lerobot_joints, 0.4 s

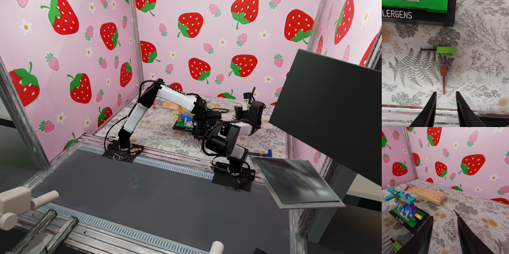R joints -19 41 16 17 -50 -7, 275 -267 217, 86 51 -9, 51 -86 1, 45. L joints -80 124 100 -63 -17 -85, 126 -104 62, 29 0 -96, 10 -99 3, 35. Camera -871 -350 872, 78 25 -58, 30 -95 0
{"right_j1.pos": -19.0, "right_j2.pos": 41.1, "right_j3.pos": 15.9, "right_j4.pos": 17.3, "right_j5.pos": -50.0, "right_j6.pos": -7.1, "right_grip.pos": 47, "left_j1.pos": -79.7, "left_j2.pos": 123.7, "left_j3.pos": 100.3, "left_j4.pos": -63.3, "left_j5.pos": -16.9, "left_j6.pos": -85.0, "left_grip.pos": 37}

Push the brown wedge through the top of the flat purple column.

{"right_j1.pos": -19.0, "right_j2.pos": 41.1, "right_j3.pos": 15.9, "right_j4.pos": 17.3, "right_j5.pos": -50.0, "right_j6.pos": -7.1, "right_grip.pos": 47, "left_j1.pos": -80.1, "left_j2.pos": 124.9, "left_j3.pos": 100.2, "left_j4.pos": -64.1, "left_j5.pos": -15.0, "left_j6.pos": -85.9, "left_grip.pos": 37}
